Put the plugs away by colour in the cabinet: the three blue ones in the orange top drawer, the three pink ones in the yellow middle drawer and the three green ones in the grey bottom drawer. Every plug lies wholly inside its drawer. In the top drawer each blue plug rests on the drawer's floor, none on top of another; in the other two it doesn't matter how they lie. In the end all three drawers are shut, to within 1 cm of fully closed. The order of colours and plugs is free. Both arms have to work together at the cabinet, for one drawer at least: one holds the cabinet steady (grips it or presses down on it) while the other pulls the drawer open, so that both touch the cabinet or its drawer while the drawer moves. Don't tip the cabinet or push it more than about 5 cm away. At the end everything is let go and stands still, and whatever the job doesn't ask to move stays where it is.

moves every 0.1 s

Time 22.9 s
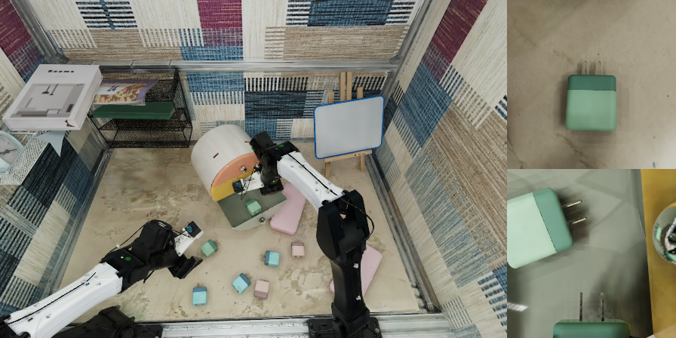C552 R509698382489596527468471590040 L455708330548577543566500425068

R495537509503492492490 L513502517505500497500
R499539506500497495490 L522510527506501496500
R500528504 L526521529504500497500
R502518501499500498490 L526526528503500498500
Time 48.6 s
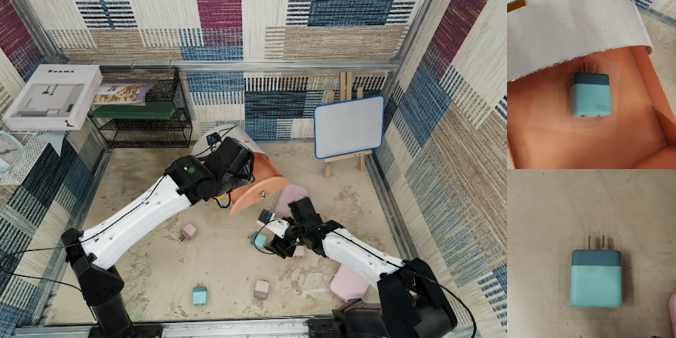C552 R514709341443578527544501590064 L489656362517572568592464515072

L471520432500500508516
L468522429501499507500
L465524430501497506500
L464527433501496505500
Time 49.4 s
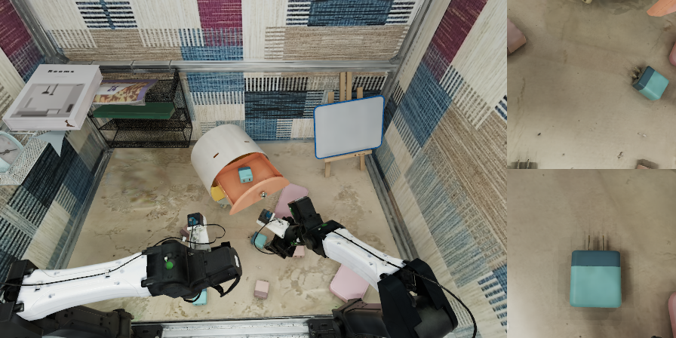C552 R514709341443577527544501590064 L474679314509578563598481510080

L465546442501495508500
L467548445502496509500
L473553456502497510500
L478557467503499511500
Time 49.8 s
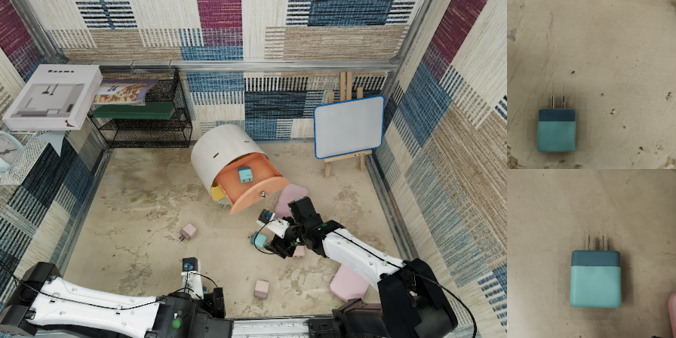C552 R514709341443577527544501590064 L467695295503579561599491507080

L480551485504499511500
L482541495503500508500
L488523500502499504500
L492511501
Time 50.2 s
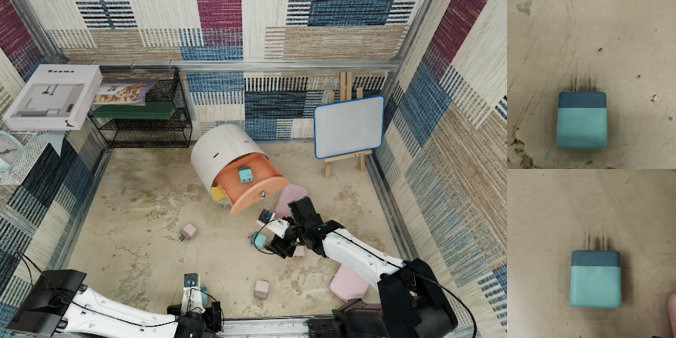C552 R514709341443577527544501590064 L464708293496578563600499507080

L494504500
L491502501502500503500
L490502501502500504500
L489502501502501504500
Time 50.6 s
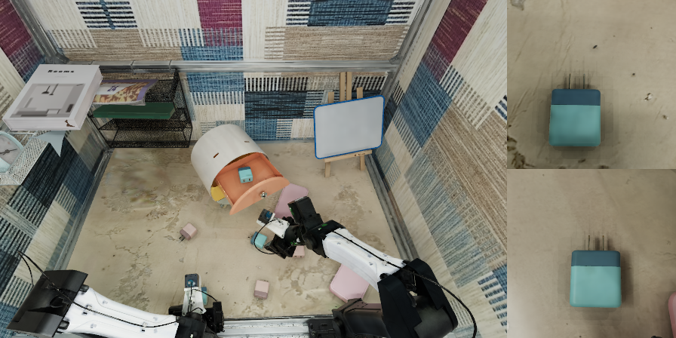C552 R514709341443577527544501590064 L465708292497578562600497508080

L489501502502501504500
L491500502502501504500
L495498502
L497497502
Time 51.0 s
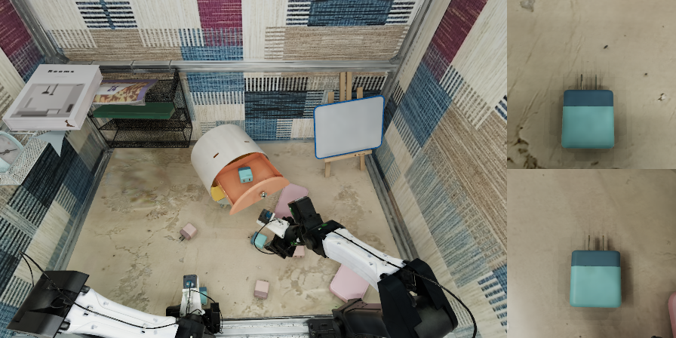C552 R514709341443577527544501590064 L462709292495578563600500507080

L498498502
L500498501
hold
hold
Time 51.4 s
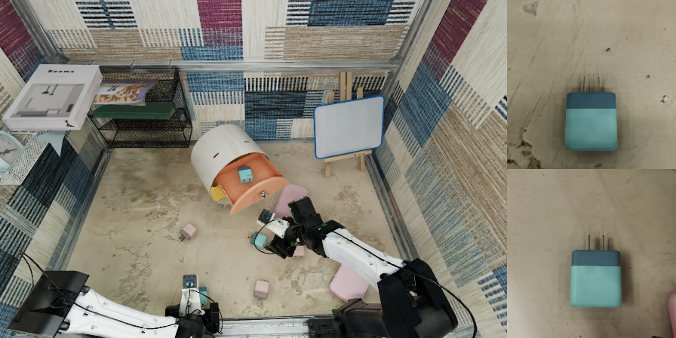C552 R514709341443578527544501590064 L462709293495577564600501507080

hold
hold
R493505507502501501500 L506511508500501497500
R486510514504503502500 L513522516499502494500
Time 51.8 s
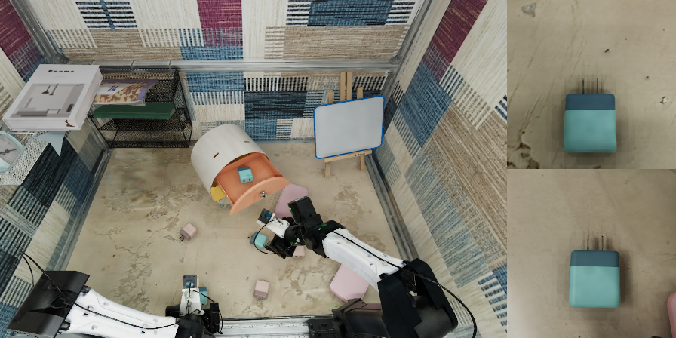C552 R513709342443577528544500590064 L462710294495577564600501507080

R482517514503503501500 L511530523499502495500
R482524511 L512531526499502495500
R486523507499502500500 L510528524500503496500
R490519505 L507527523500502498500
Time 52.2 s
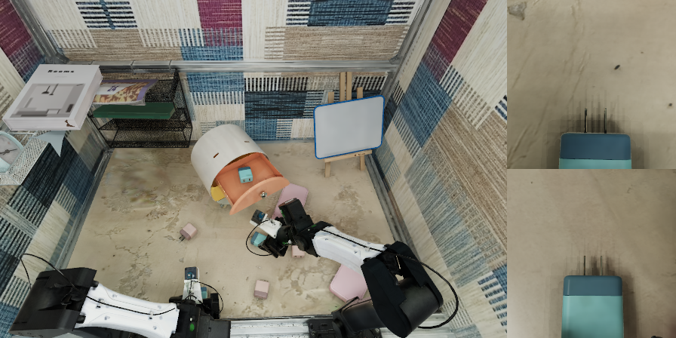C552 R508715344444577529545500589064 L460719301495577564600500509080

R490516506 L505520515
R489515506 L505513508500501499500
R489517505 L506508503
R489517504 L506506502
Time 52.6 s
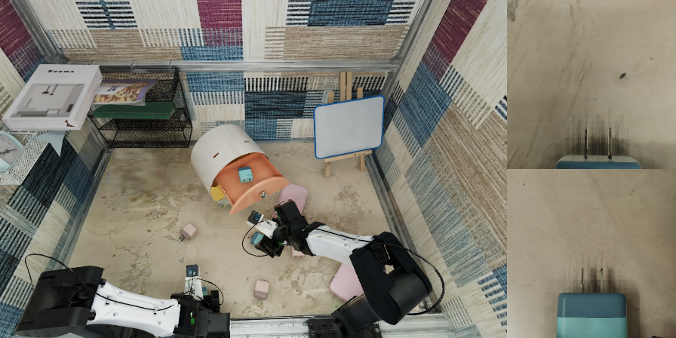C552 R506718345444577529545500589064 L460723304495577563600500508080

R489516504 L504506502500501500460
R489516504500500501500 L503506503500500500460
R493515503 L499505502500500502460
R496512501499500500500 L495503502500500504479
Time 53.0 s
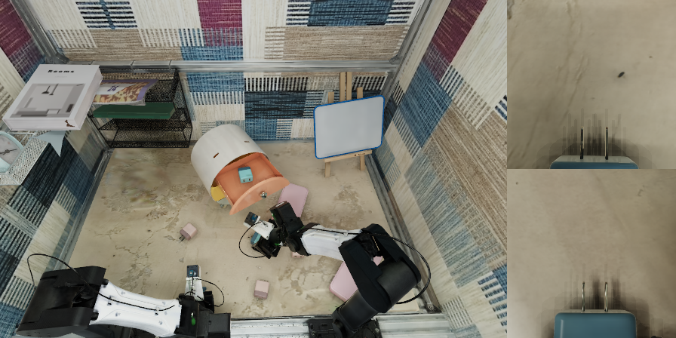C552 R504722346444578528545500589064 L460723304495577564600500508041

R497509500 L495490502500503506480
R498510499 L494477502500506509480
R498510499499500500460 L505458507500516505480
R498511498498500500460 L518445512500525499490
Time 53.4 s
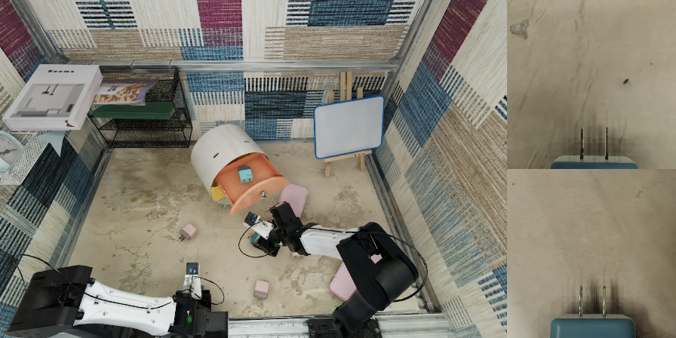C552 R503723347443577529545500589042 L459716304496577564600505500041

R500511495497500499476 L526435523500535495490
R502512493496500498480 L529433531501542495490
R508504483495500498480 L532434536501546496490
R514495473494500497480 L539433536502550496490
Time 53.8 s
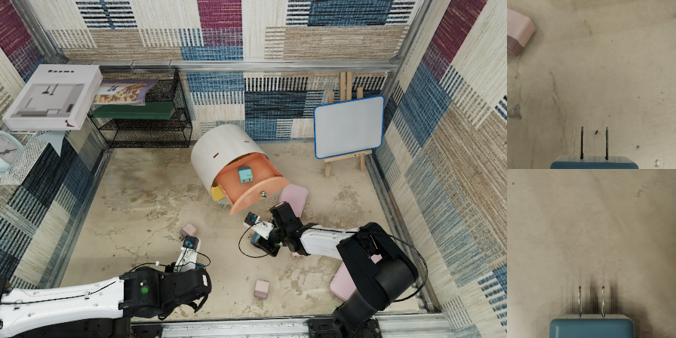C552 R504722346444578528545500589040 L461696315519577561596499472041

R517486469495500498490 L542433539503551496490
R515478472498500499490 L544432540505551495490
R507485484499500500490 L544432542505549492490
R503496490499500500490 L545433542505548491490
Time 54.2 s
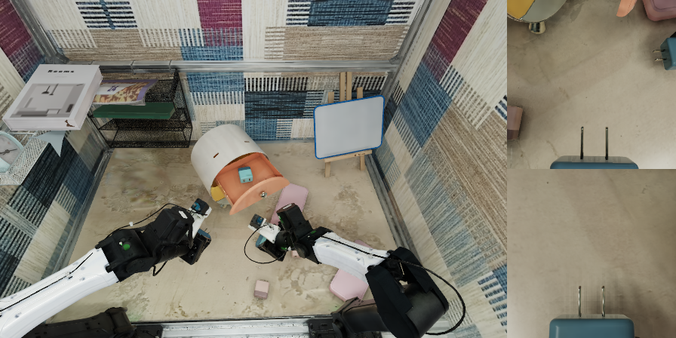C552 R507714340443577529545499589040 L467678331539577550581497441041

R501506493497500499490 L543435543503547490490
R501508495 L540436543503545489490
R500507495 L540440543502544488490
R500506496 L538444542502543488490
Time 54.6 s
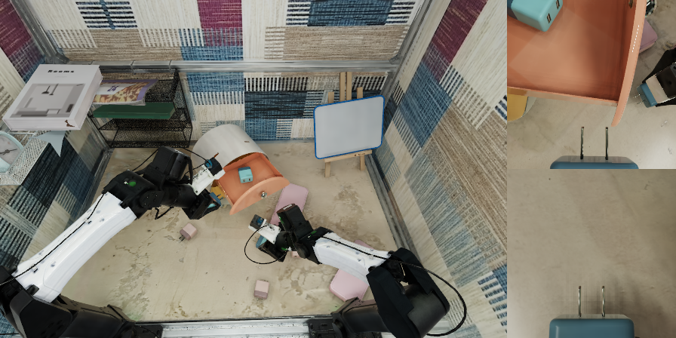C552 R508714340443577529545499590040 L475661350556576533557493418041

R500506496 L539455541504541487490
R500506496 L538464540505539487490
R500506496 L535487530506532488490
R500505497 L532503523507526489490
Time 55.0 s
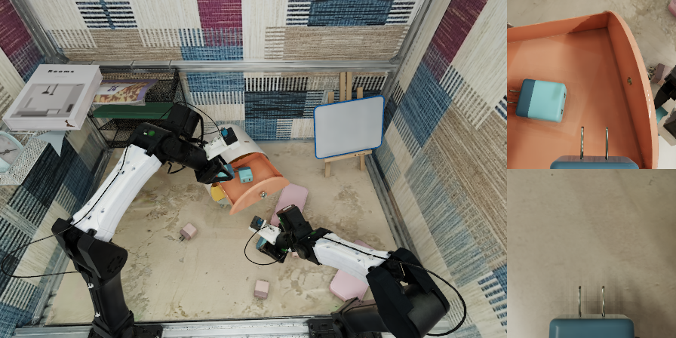C552 R508715339444578528545500590040 L485655365567573515530492405041

R500503499 L523519508502517492490
L519519505501511493490
L516509504502507492490
L515500507504506491490
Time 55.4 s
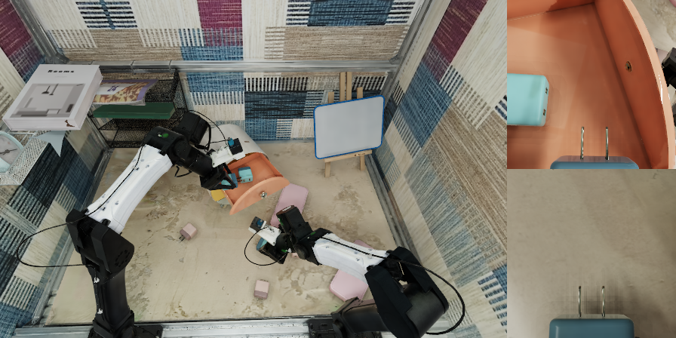C552 R508716338444578527545501589040 L486665365566575507524488404041

L515490509506505490490
L515487509507505490490
R499499501 L514488508506505490490
L514488507506505490490
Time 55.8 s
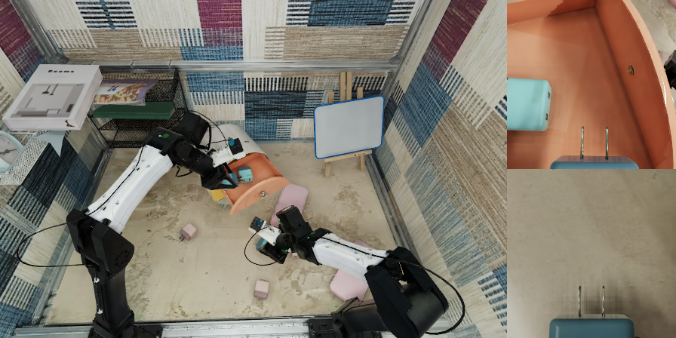C552 R508716338444578527545501589040 L487664366567573508523489403041

L512489506505505491490
L510492505504504493490
L506495503502502496490
L504498502
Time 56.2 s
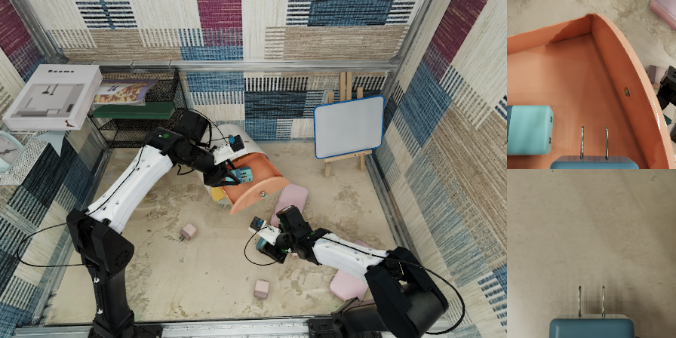C552 R508716339444578528545501589040 L490661367572569508519492402041

L501501502
L500502501
hold
hold
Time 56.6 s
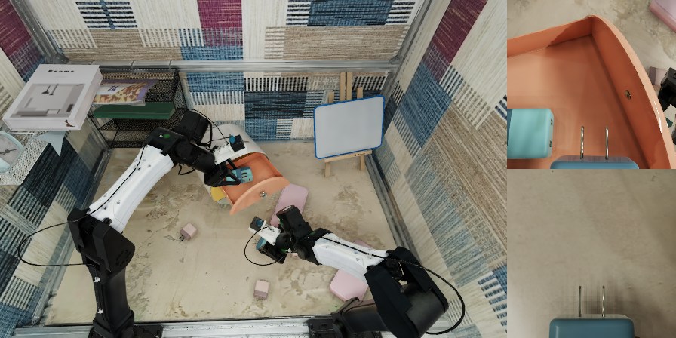C552 R508716339444578528545501589040 L490662367573568508518491402041

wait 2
L502507501500501501490
L504514502
L506522502
L508528500499501502490
R501501498499501500490 L507528499499501502490
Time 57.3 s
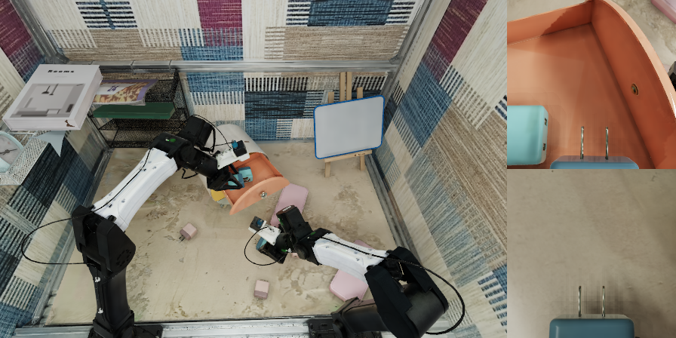C552 R508716339444578528545501589040 L491668367572569505517489402041

R502503496498501499490 L507524499499501502490
R510493490496503500490 L503517500
R518483483494506500490 L501510500
R527459484494509502490 L500506500
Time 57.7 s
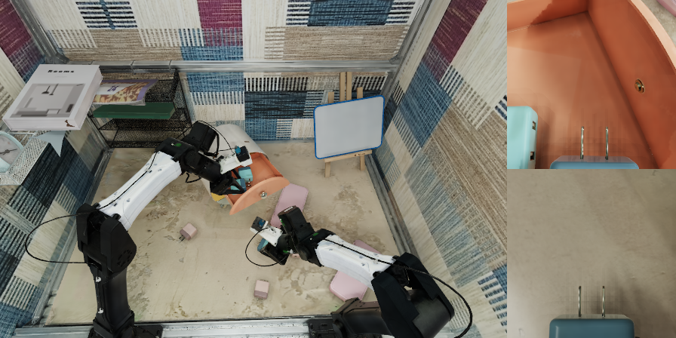C552 R510712336444578528547503588040 L492673367572570504516489402041

R532441488495511504490 L500504499
R531428501496513504490 L500504499500500502514
R526420510497512504490 L500503498500500502511
R522421516496512503490 L499503497499500502508
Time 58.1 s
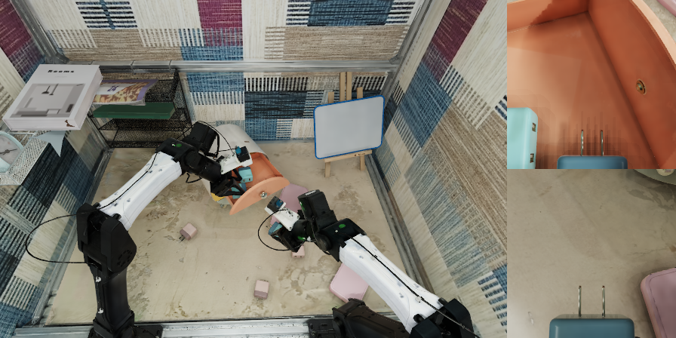C552 R518688341443573538559503581040 L493673367572570504516489402051

R522426519495512502490 L498504496498500503500
R521432523493514500490 L494495496
R520436527491516499490 L492485494499500502500
R515440533489519497490 L490474495
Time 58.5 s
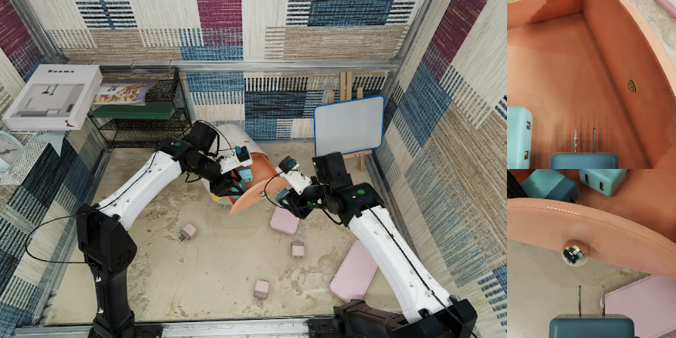C552 R522661354447571546570506571040 L492671366571570503516488402051

R514442538489522496490 L488468495500500500500
R507453544489524495490 L487457506503495498500
R503463546490525495490 L485451517505491496500
R490488544490524496490 L480454541507475493500
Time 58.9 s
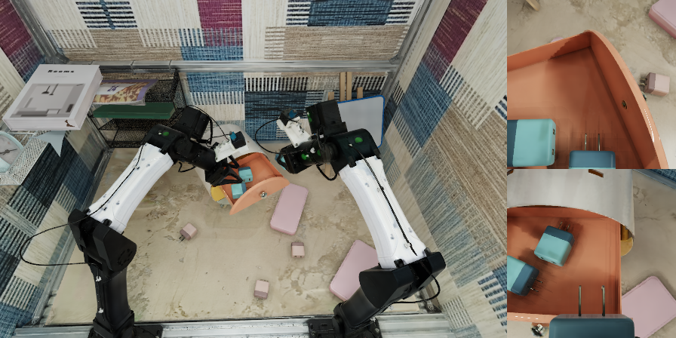C552 R520642373458574553583508555040 L491656369574566511519495402051

R478507541491523497490 L477462559508460491500
R472535528488519496490 L471477564507447491500
R470550520487516495490 L467475563510441490500
R484551509487510493490 L467469556513442491470
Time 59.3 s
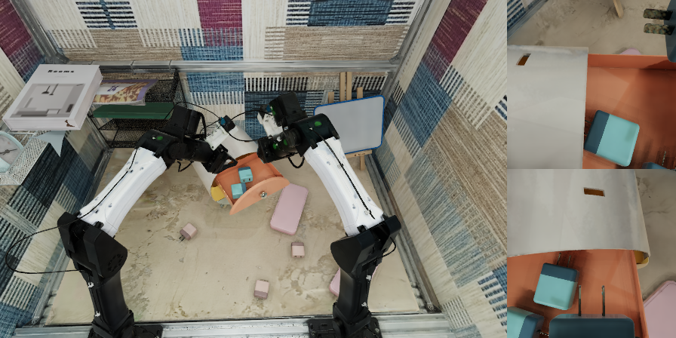C552 R508653382466581547590512543040 L483657384563564544560496420044

R496544504489506492490 L469464553515444491470
R505526502494504494490 L481470538513459493484
R507512501497503495490 L488480525509472496500
R508503501499503497490 L490484515506482497500
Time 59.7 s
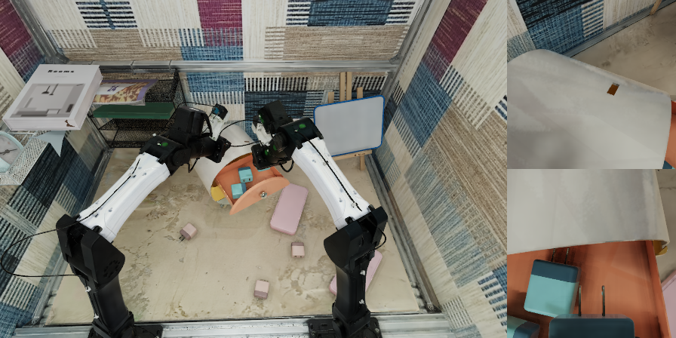C552 R506661382470586542591512540040 L480653394545558568583499445021

R508501502500502497490 L491486510505488498500
R507501502500502497490 L492487507504492498500
R507501502500502497490 L494488506504494498500
R506501501500502497490 L496488505504495498500
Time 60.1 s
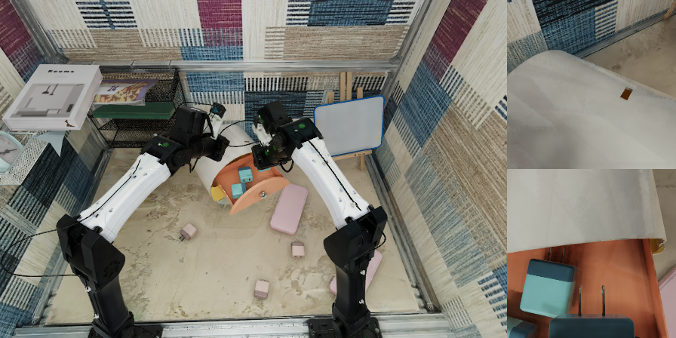C552 R507662382472586542591511539040 L479652395542557571586500449021

R504500501 L496488505504496498500
R502498500 L497489503503497498500
R501498501 L498491502503498499500
L499492500
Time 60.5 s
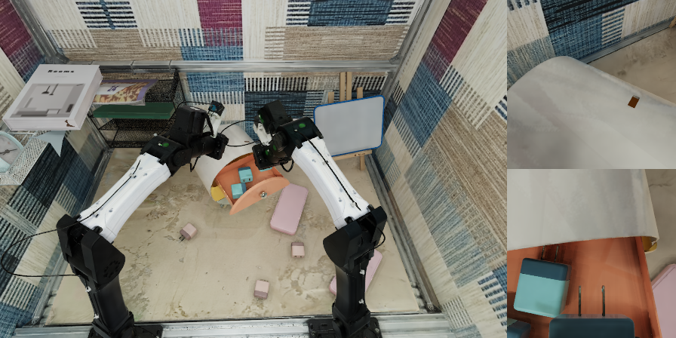C552 R507662382474587542592509538040 L478651396540555573588500452021

L499493500
L500494498
L500495498
L500495498
L500495498
L499495498
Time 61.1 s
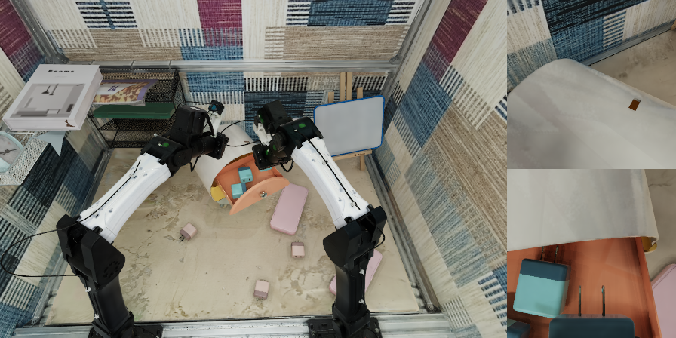C552 R507662382474587542592509538041 L478650396540555574588500453021

L499496499
L500498499
hold
hold
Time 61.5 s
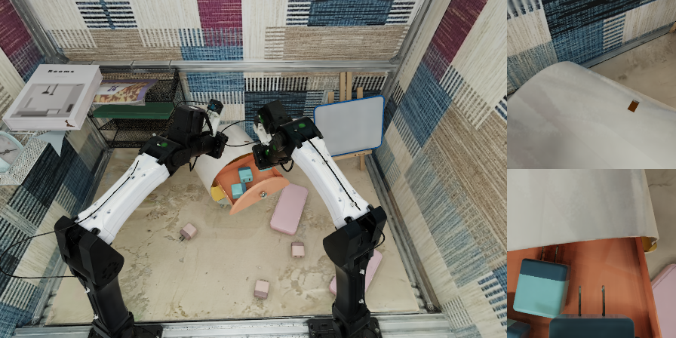C552 R507662382474587542592509538041 L478649396540554574588500453021

hold
R501509498497499498490 L489501498500502500500
R503518497493498496490 L478501496501503499500
R504527497490498494490 L467504494
R504532497489498494490 L459506496500501501500
R504529497490498494490 L473506499
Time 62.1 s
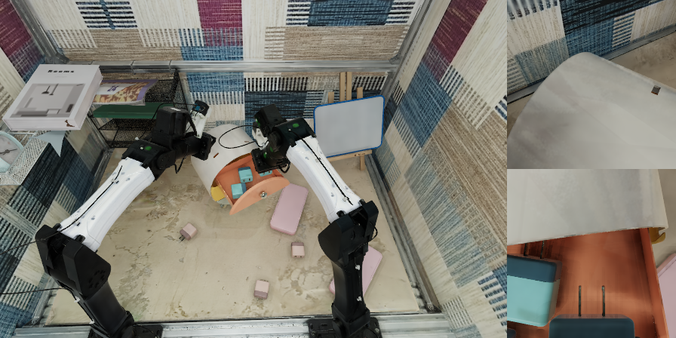C552 R508670382478591535592508538041 L468648394540552575589500453021

R503525497491498495490 L488509500498501501500
R502516498495498496490 L499513500498502501500
R501507499498499498490 L500515500497502502500
R502501498 L500514500497502502500
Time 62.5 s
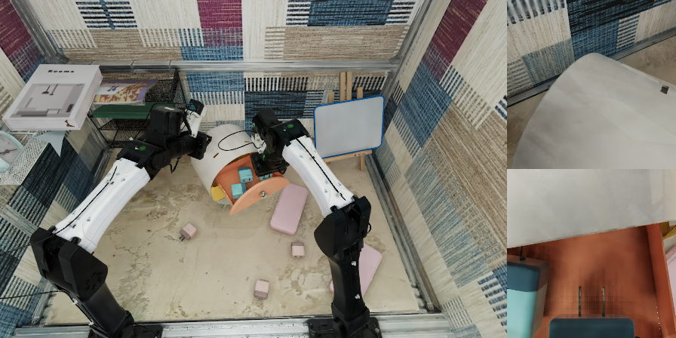C552 R508675382481594530593507537041 L466647394540552576589500454021

R501499498 L500513500497502502500
R501500498499498500514 L500513500497502501500
R501500498499498500510 L500513500497502501500
R501499498500499500508 L500513500497501502500
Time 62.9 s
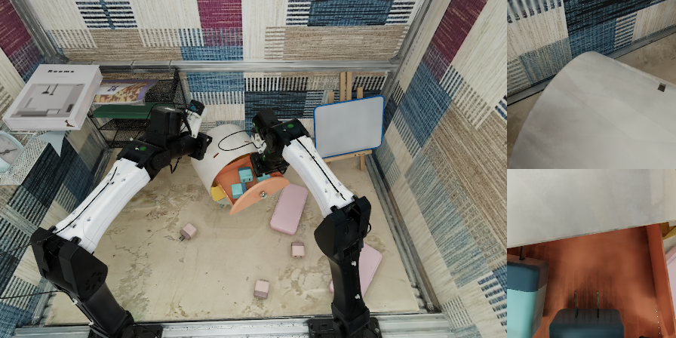C552 R508675383481594530592507538051 L467648394541552575588500452021

R501499499 L499511501
R500488500504499502500 L498508502
R499477501508499504500 L498508501
R499465502512500506500 L499508501
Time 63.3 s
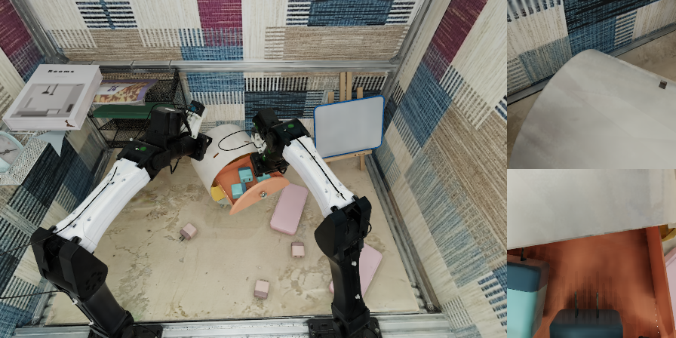C552 R508674383480593531592507538050 L466649394541553575588500452021

R499455501515500508500 L499508501
R500442500518499510500 L500507501
R500437499520499510500 L500505501
R499441492518498509500 L500504501
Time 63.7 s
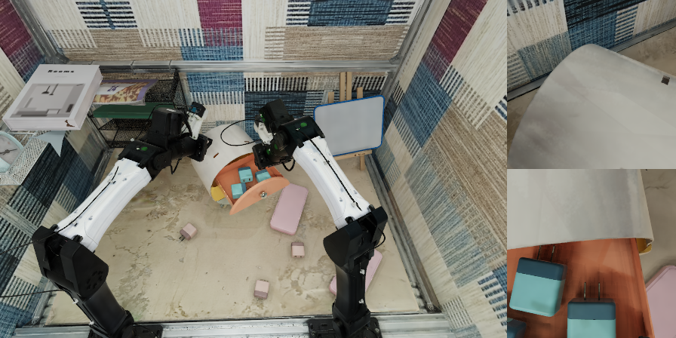C552 R508659382473585545591508540050 L466650394540554574588500452021

R499447485516497508500
R500461471516496507500
R501473459516495506500
R501491446516494505495
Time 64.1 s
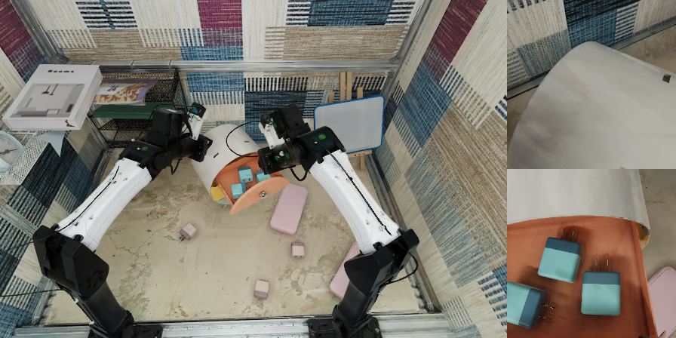C552 R511651370467579552589508545049 L466651394540555574588500452021

R500498444519494507495
R501514453519495507500
R499524464519496507500
R497531487518497506500
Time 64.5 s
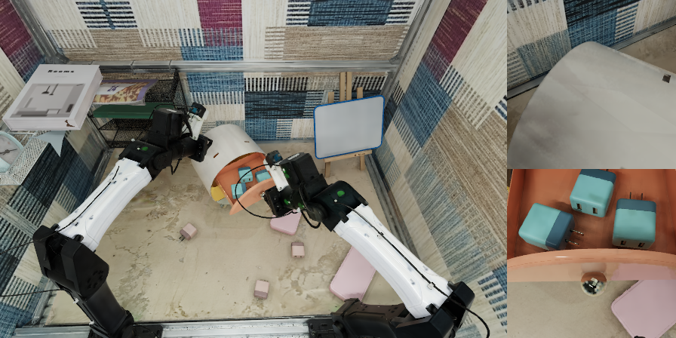C552 R513662350461572557585505553046 L466651394540555574588500452021

R495536503517497506500
R497535514512499504500
R500533516508500502500
R498512515508500503500
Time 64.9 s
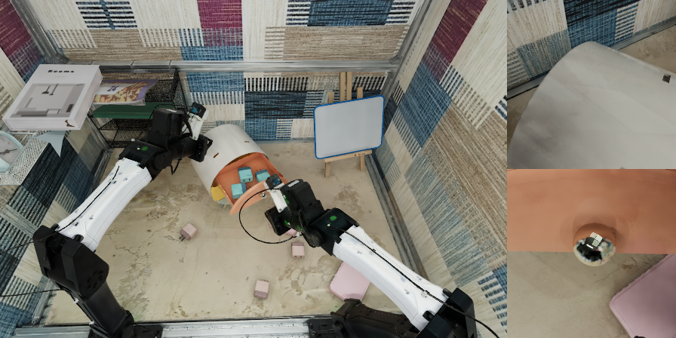C552 R515678349461571559584501554046 L466651394540555574588500452021

R496499512507500504500
R494492509506499504500
R495493507505500503500
R496495505504500502500
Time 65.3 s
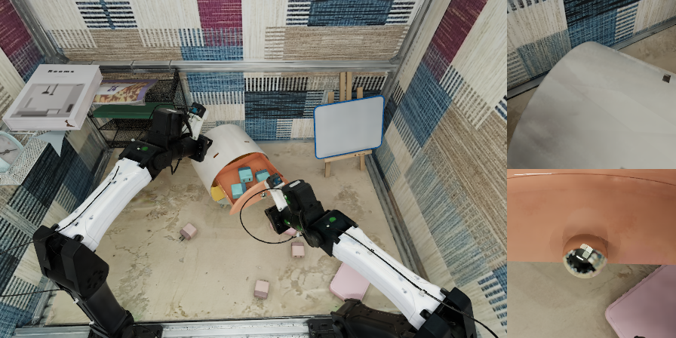C552 R514678351460568562584500554046 L466651394540555574588500452021

R496496504503500502500
R497498503
R499500502
hold
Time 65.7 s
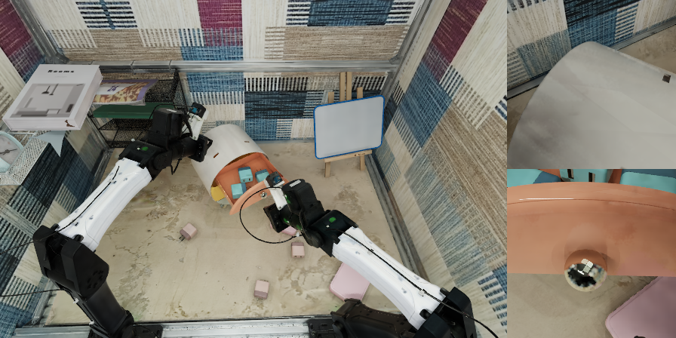C552 R514677352459566563584500554046 L466651394540555574588500452021

hold
hold
hold
R491500512500500500500
R483498525501500501500
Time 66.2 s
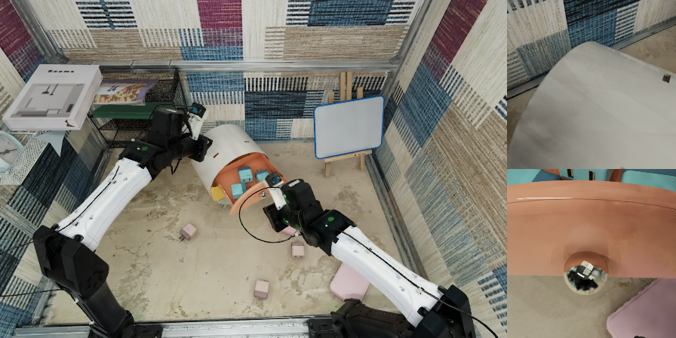C552 R513679354459567562584500554046 L466651394540555574588500452021

R476496536
R473487542503500502500
R472482544504500503500
R472482545504500503500
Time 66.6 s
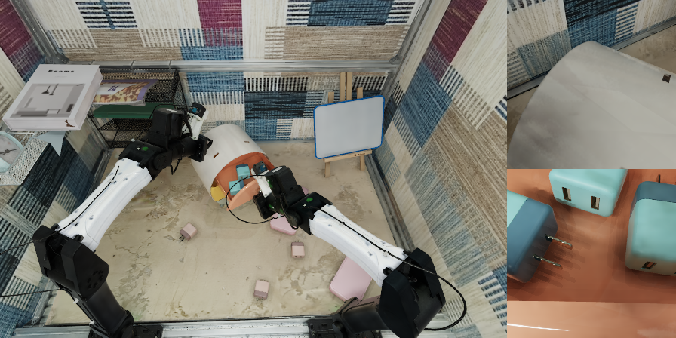C552 R505681365461569561584500554046 L466651394540555574588500452021

R472484544504500503500
R472486544504500503500
R474486541503499503500
R476487538503499503500
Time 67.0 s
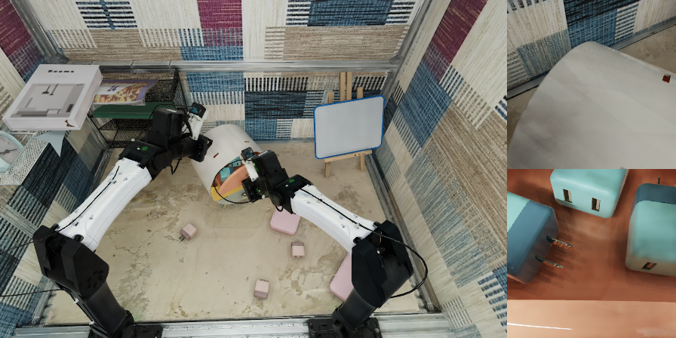C552 R497681378461569562584499554046 L466651394540555574588500452021

R480487531503499503500
R483488525502499502500
R489489516
R493490509
